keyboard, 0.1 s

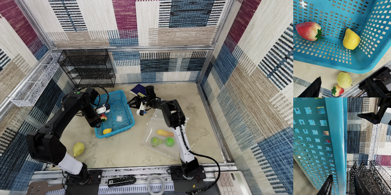R -143 776 545, -97 9 -23, -9 -100 0, 34. L -334 715 372, -1 100 -4, 64 -3 -77, 72. Camera 883, -2 79 62, 100 2 0

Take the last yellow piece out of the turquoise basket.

R> x1 L> d7 f2 w5 e1
